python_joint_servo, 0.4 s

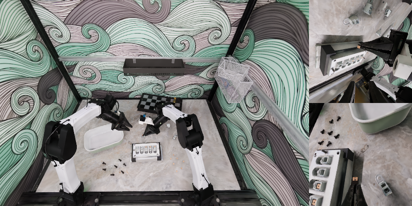R joints 23 132 104 -67 -50 -70, 343 -17 85, -34 69 -64, 93 16 -33, 4. L joints -15 110 90 -63 48 -42, 335 78 166, -12 -75 -66, 43 -63 64, 22. Camera -123 -65 854, 69 -1 -72, 0 -100 1
right.servo_j([0.401, 2.304, 1.818, -1.163, -0.879, -1.226])
right.gripper.move(0.004)
left.servo_j([-0.265, 1.918, 1.568, -1.092, 0.846, -0.735])
left.gripper.move(0.022)

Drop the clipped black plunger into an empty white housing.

right.servo_j([0.424, 2.165, 1.683, -0.977, -1.103, -0.870])
right.gripper.move(0.000)
left.servo_j([-0.260, 1.922, 1.566, -1.119, 0.882, -0.733])
